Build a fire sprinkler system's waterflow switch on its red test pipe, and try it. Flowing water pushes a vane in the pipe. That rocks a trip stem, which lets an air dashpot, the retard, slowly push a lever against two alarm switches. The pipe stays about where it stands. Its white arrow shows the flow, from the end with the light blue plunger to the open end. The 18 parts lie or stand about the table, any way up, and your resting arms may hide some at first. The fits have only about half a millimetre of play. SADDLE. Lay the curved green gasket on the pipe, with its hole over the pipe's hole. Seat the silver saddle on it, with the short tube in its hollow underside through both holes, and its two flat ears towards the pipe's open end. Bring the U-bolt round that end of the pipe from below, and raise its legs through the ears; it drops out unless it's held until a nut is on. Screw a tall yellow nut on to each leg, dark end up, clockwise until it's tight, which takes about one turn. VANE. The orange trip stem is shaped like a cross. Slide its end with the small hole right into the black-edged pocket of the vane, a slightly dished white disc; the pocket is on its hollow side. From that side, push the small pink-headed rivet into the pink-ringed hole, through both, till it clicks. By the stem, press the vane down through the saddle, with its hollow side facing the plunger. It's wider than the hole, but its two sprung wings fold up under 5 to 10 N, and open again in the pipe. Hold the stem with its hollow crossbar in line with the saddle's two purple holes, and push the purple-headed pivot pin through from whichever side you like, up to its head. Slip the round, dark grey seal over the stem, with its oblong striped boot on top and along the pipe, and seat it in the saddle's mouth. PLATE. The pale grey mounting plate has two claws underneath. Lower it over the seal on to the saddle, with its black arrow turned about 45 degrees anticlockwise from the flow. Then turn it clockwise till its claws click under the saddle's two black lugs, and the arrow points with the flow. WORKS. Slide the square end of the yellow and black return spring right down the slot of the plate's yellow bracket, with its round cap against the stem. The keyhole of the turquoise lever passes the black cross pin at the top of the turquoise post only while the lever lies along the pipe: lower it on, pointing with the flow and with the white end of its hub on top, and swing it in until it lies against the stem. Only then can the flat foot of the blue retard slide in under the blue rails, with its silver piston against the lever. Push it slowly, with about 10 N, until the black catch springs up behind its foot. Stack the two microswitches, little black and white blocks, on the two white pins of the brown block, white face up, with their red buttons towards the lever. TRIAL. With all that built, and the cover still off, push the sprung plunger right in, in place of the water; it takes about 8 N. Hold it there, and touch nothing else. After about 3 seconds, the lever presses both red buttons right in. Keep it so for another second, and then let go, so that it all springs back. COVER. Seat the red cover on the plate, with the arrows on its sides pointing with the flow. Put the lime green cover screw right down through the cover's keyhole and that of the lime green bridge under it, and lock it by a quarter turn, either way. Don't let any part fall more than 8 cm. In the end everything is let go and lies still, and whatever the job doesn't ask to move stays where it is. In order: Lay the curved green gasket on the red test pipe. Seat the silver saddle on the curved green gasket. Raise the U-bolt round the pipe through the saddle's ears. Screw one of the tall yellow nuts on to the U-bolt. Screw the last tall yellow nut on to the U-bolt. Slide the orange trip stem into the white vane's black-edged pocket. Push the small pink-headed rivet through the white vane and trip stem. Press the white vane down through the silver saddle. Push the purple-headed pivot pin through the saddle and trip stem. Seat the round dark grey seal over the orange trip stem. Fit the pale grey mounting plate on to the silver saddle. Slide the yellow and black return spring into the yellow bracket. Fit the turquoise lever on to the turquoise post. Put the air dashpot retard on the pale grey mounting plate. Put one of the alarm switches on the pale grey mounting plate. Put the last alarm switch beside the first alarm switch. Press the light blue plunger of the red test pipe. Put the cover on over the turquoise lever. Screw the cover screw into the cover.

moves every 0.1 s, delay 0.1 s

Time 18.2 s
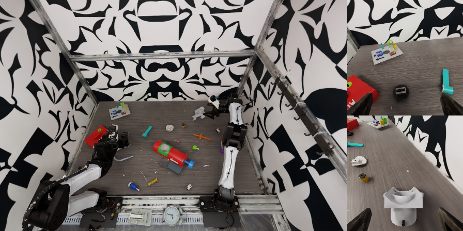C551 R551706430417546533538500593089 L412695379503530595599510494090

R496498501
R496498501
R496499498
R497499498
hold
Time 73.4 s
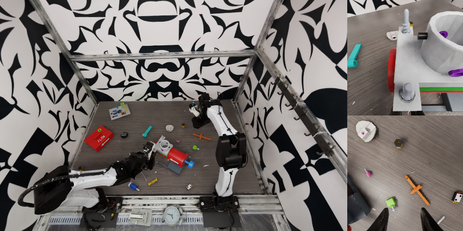C551 R530696389483597519584505554042 L468708351545552573585500447010

R472525535502481498500
R472526533502481498500
R474526530502482498500
R481520520501486499500
R484518517501487499500
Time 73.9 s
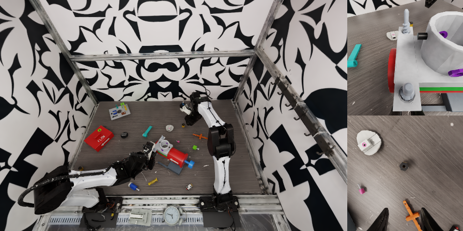C551 R520705401482597516572502569042 L468708351545552573585500447010

R486515516501488499500
R486516516500488499500
R486518511499489499500
R488518507498490499500
R490516504498491499500
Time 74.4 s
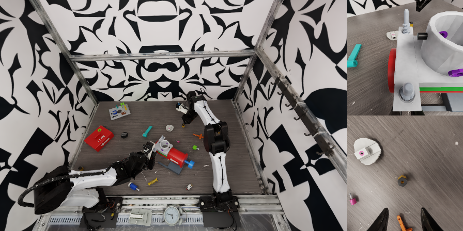C551 R516709407481597516564500577042 L468708351545552573585500447010

R492512504498493499500
R493513504498493499500
R493514503498492499500
R492517503498491499500
R493516502498492499500
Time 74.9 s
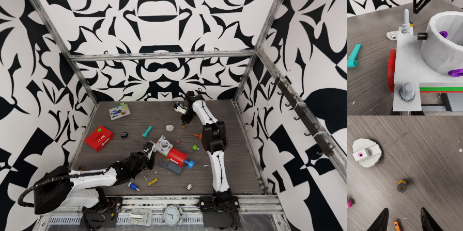C551 R515711409481597515559499581042 L468708351545552573585500447010

R494514501498494500500
R495511500498495500500
R495509500498496500500
R496509500498497500500
R496509500498497500500
